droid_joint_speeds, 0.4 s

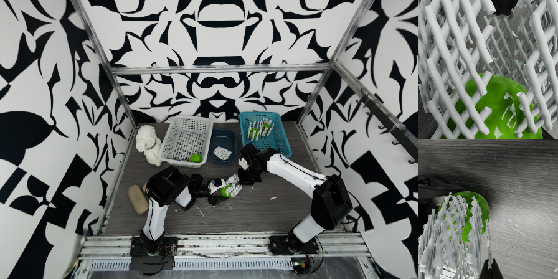R joints 33 93 71 -60 -15 29, 243 -95 108, -3 29 -96, 9 -95 -29, 2. L joints -36 119 29 69 42 14, 241 -19 25, 14 -95 -29, -99 -15 1, 67. Camera -127 63 907, 63 0 -78, -1 -100 0

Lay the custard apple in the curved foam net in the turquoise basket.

[0.01, 0.00, -0.01, 0.00, 0.01, 0.00, 1.00, 0.00, -0.01, 0.00, -0.02, 0.00, 0.00, 0.38]
